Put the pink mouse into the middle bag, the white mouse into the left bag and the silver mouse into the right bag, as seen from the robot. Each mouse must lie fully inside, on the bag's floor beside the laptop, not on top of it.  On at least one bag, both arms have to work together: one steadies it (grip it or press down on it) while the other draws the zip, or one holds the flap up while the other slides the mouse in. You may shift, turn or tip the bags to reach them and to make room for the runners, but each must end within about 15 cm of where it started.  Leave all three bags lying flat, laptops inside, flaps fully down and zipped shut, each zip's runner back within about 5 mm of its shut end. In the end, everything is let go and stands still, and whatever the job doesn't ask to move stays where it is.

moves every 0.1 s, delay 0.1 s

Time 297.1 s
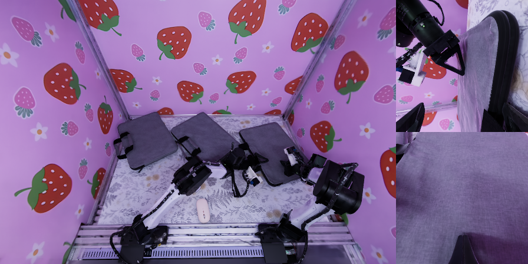C550 R613711373472561574593498537000 L584704363597522508478598496093

R499513492494501500500 L501500496
R499512492494501500500 L501501494
R499513492494501500500 L501501493
R499513492494502500500 L501501494
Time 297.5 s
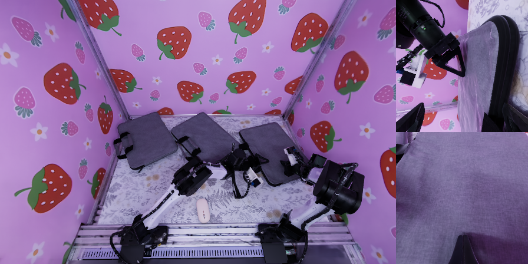C550 R613711373472561574593498537000 L584703361597522508478598497093

R499513492494502500500 L501502497
R499512492494501500500 L500502500
R499513492494501500500 L499502501
R499513492494501500500 L499502501
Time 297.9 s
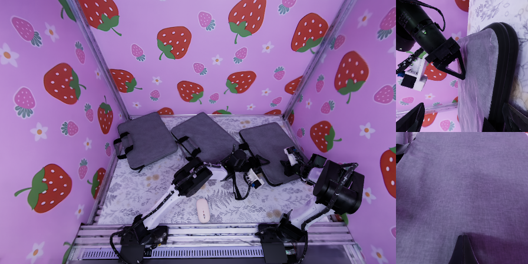C550 R613711373472561574593498537000 L584703360597522508478598497093

R499513492494502500500 L499502501
R499512492494502500500 L499502501
R499513492494501500500 L499502501
R499513492494501500500 L499502501
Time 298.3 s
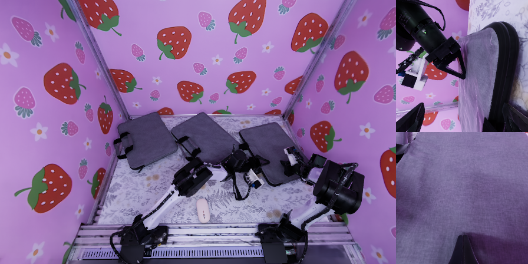C550 R613711373472561574593498537000 L584703360597521509479598497093

R499513492494501500500
R499512492494502500500
R499512492494502500500
R499513492494502500500
